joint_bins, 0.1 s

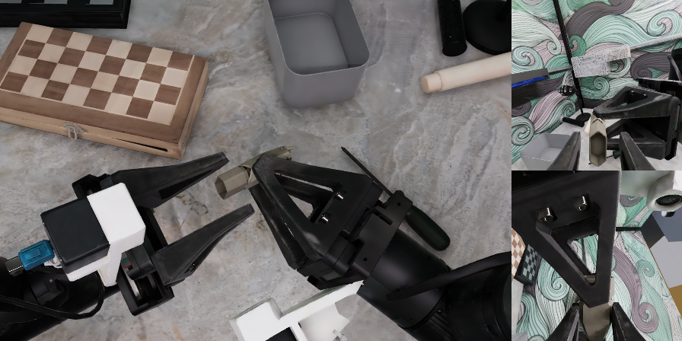R joints 52 65 21 57 -2 -91, 215 -15 293, 57 79 22, -15 -16 97, 30. L joints -45 65 21 58 19 9, 205 15 295, 41 -88 23, -86 -45 -22, 37. Camera 56 2 630, 44 -3 -90, -2 -100 2

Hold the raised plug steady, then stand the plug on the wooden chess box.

128 128 128 128 128 128 65 128 128 128 128 128 128 99
